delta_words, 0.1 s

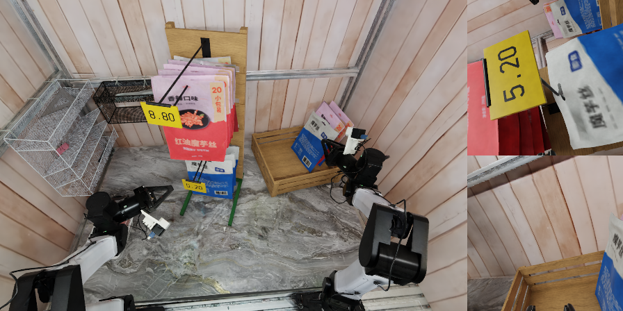R 329 589 577, -37 3 93, 87 36 34, 19. L -211 602 389, 86 -3 50, -16 93 33, 2. Camera 858, -1 75 66, 100 1 0

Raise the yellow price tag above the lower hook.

R right 26 down 49 away 11 tipnear 3 cw 5 open 1 L down 1 away 1 tipnear 1 close 1
